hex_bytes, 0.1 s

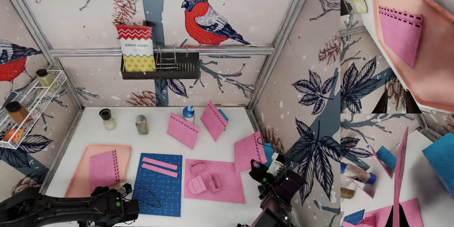R 361 741 368, -13 34 93, 77 62 -12, 2. L -315 769 255, -53 55 65, 17 82 -55, 26. Camera 875, -1 74 67, 100 2 0

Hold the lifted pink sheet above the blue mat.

7CB75B7E683B7C4833FFF81B7F17F27F68297FCB2C
